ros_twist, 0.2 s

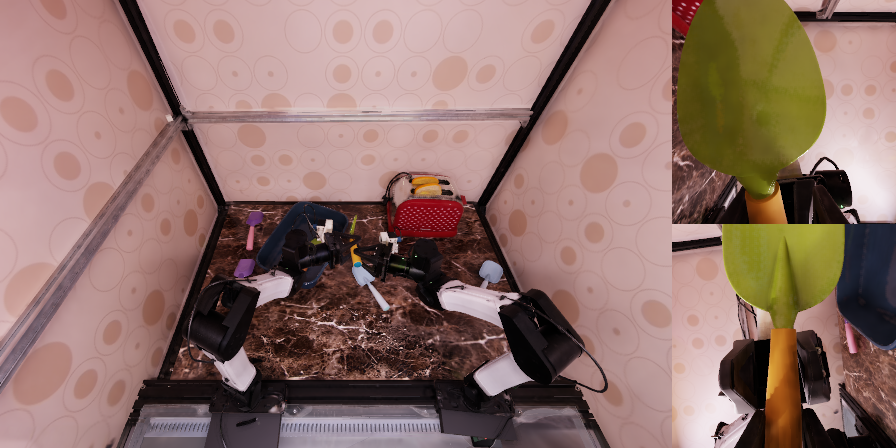R 317 3 242, 33 94 -6, -15 -1 -99, 23. L 356 9 244, 33 -94 -1, 1 -1 100, 36. Camera -120 67 905, 64 0 -77, 0 -100 0

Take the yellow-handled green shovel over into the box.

right_twist: {linear: {x: 0.000, y: 0.000, z: -0.005}, angular: {x: 0.00, y: 0.00, z: 0.00}}
right_gripper: {position: 0.000}
left_twist: {linear: {x: 0.002, y: -0.001, z: -0.001}, angular: {x: -0.01, y: 0.03, z: 0.00}}
left_gripper: {position: 0.000}
